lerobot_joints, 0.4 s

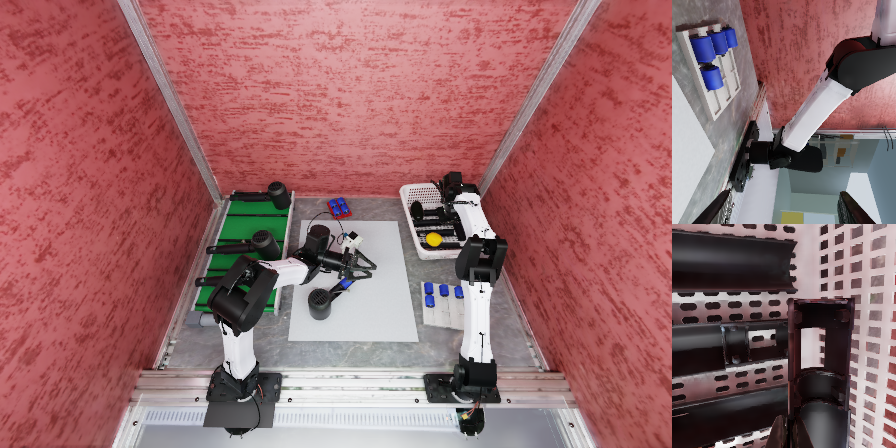R joints -5 148 143 -67 18 -13, 561 -402 78, 28 -35 -90, 4 -93 37, 2. L joints -30 109 57 32 71 -68, 284 -49 170, -22 -97 -11, -9 -10 99, 57. Camera -119 57 893, 63 0 -78, 0 -100 1
{"right_j1.pos": -4.7, "right_j2.pos": 147.7, "right_j3.pos": 143.4, "right_j4.pos": -67.1, "right_j5.pos": 18.3, "right_j6.pos": -12.6, "right_grip.pos": 2, "left_j1.pos": -30.1, "left_j2.pos": 108.9, "left_j3.pos": 57.3, "left_j4.pos": 31.6, "left_j5.pos": 71.0, "left_j6.pos": -67.5, "left_grip.pos": 62}

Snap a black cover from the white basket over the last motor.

{"right_j1.pos": -4.3, "right_j2.pos": 147.6, "right_j3.pos": 145.4, "right_j4.pos": -69.7, "right_j5.pos": 18.6, "right_j6.pos": -12.3, "right_grip.pos": 0, "left_j1.pos": -30.1, "left_j2.pos": 108.9, "left_j3.pos": 57.3, "left_j4.pos": 31.6, "left_j5.pos": 71.0, "left_j6.pos": -67.5, "left_grip.pos": 62}
